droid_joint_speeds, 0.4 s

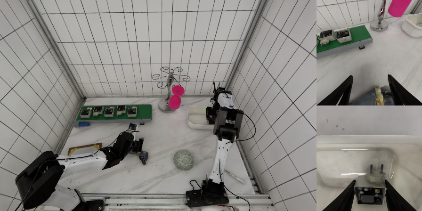R joints -21 134 114 -65 -1 -10, 446 -471 46, 9 -1 -100, -19 -98 0, 59. L joints -49 88 40 12 -21 -15, 311 35 106, 75 -34 -56, -41 -91 0, 76. Camera -135 -68 860, 67 -4 -74, -9 -100 -2

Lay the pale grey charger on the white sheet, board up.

[0.03, -0.70, -0.64, -0.14, 0.04, 0.40, 0.52, -0.31, -0.14, -0.32, 0.35, -0.22, 0.07, 0.17]
